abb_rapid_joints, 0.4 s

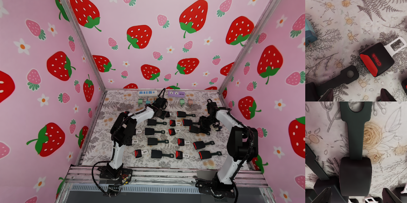R joints 4 111 81 -58 -16 101, 360 -232 60, 2 28 -96, -99 12 1, 65. L joints -30 118 86 -26 -5 -6, 449 62 69, 51 -20 -84, -38 -92 -2, 61. Camera -108 49 903, 62 9 -78, 13 -99 -1
T_ROB_R: MoveAbsJ [4.4,110.5,80.9,-58.1,-16.1,101.4], vmax, fine, tool0;
T_ROB_R: g_MoveTo 65.0;
T_ROB_L: MoveAbsJ [-30.4,117.9,86.2,-25.8,-4.8,-5.7], vmax, fine, tool0;
T_ROB_L: g_MoveTo 60.6;

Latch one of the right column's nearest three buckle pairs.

T_ROB_R: g_MoveTo 65.4;
T_ROB_L: MoveAbsJ [-34.4,107.4,70.5,-13.8,6.7,8.8], vmax, fine, tool0;
T_ROB_L: g_MoveTo 70.7;
